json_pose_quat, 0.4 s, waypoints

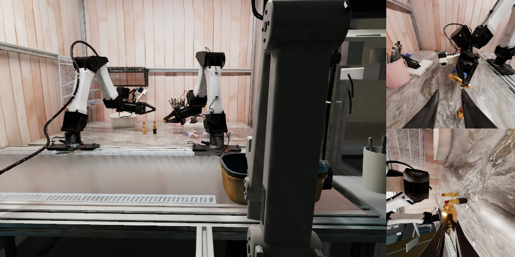R 302 -53 80, 13 92 -37, 11 -39 -92, 19. L 344 27 133, 7 -99 -12, -100 -8 4, 40. Camera -974 -237 278, 98 3 -19, 3 -100 0
{"right": {"position": [0.302, -0.053, 0.080], "rotation": [0.554, -0.828, -0.007, -0.086], "gripper": 0.019}, "left": {"position": [0.344, 0.027, 0.133], "rotation": [0.461, 0.558, -0.499, 0.477], "gripper": 0.040}}

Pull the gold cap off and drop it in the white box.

{"right": {"position": [0.312, -0.044, 0.112], "rotation": [0.501, -0.752, -0.308, -0.297], "gripper": 0.000}, "left": {"position": [0.329, 0.014, 0.143], "rotation": [0.534, 0.475, -0.529, 0.457], "gripper": 0.041}}
